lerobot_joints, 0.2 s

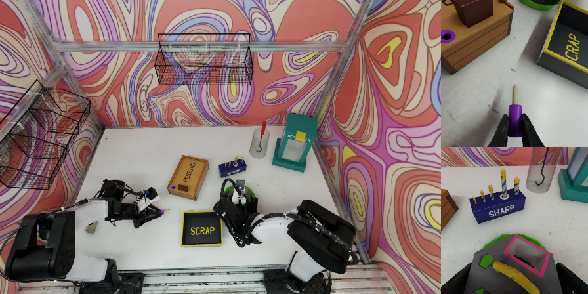R joints 54 89 28 15 53 37, 291 -136 75, 89 -13 -44, -14 -99 3, 89. L joints 1 83 29 -20 48 57, 235 185 42, 20 -74 -64, -90 -40 17, 13. Camera -124 -49 874, 64 -2 -77, -3 -100 0
{"right_j1.pos": 53.7, "right_j2.pos": 88.5, "right_j3.pos": 28.1, "right_j4.pos": 15.1, "right_j5.pos": 52.6, "right_j6.pos": 37.4, "right_grip.pos": 99, "left_j1.pos": 0.9, "left_j2.pos": 83.1, "left_j3.pos": 29.1, "left_j4.pos": -20.2, "left_j5.pos": 48.0, "left_j6.pos": 57.4, "left_grip.pos": 14}

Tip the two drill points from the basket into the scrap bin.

{"right_j1.pos": 53.7, "right_j2.pos": 88.6, "right_j3.pos": 27.8, "right_j4.pos": 17.0, "right_j5.pos": 52.7, "right_j6.pos": 37.2, "right_grip.pos": 100, "left_j1.pos": -1.3, "left_j2.pos": 78.8, "left_j3.pos": 32.6, "left_j4.pos": -23.2, "left_j5.pos": 44.1, "left_j6.pos": 39.0, "left_grip.pos": 0}
